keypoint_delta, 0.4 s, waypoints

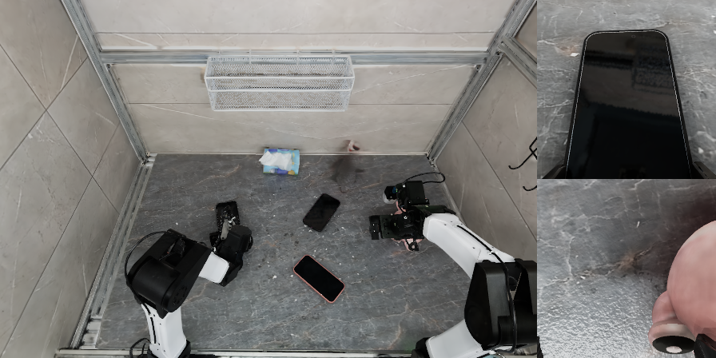R 361 815 469, -1 92 40, 100 -1 4, 91. L -130 887 499, -16 56 81, 98 0 19, 74. Camera 899, 0 77 63, 100 0 0

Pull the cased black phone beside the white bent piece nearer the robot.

R492500498500500500500500500 L520456503482509490518507498
